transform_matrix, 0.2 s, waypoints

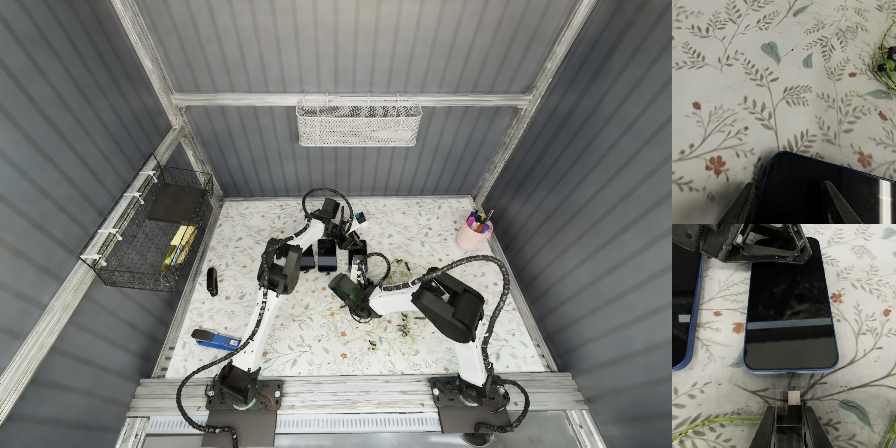R 341 -24 18, 78 -8 -63, -6 -100 4, 18. L 506 -36 20, 6 -77 -64, -97 -19 14, 44. Camera -117 54 894, 63 0 -77, -1 -100 -1
right matrix: 0.627 -0.063 0.776 0.341 -0.005 -0.997 -0.077 -0.024 0.779 0.044 -0.626 0.018; gripper: 0.018
left matrix: 0.229 -0.971 0.063 0.506 -0.612 -0.194 -0.766 -0.036 0.757 0.137 -0.639 0.020; gripper: 0.044

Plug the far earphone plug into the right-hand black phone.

right matrix: 0.628 -0.050 0.777 0.342 0.002 -0.998 -0.066 -0.023 0.778 0.043 -0.626 0.018; gripper: 0.000
left matrix: 0.248 -0.967 0.063 0.505 -0.625 -0.209 -0.752 -0.033 0.740 0.147 -0.656 0.014
